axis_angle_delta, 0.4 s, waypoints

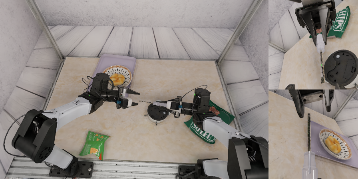R 282 -119 175, 27 94 -22, 87 -13 48, 17. L 290 8 210, 5 -97 -25, -73 13 -67, 44. Camera -96 -1 867, 55 3 -83, 4 -100 0

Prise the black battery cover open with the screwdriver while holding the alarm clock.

right position: 4.4 -9.2 0.1; rotation: 0.00 0.03 -1.00 17.6; gripper: 0.0
left position: 0.1 -1.6 -1.7; rotation: 0.40 0.78 0.49 24.7; gripper: 4.5
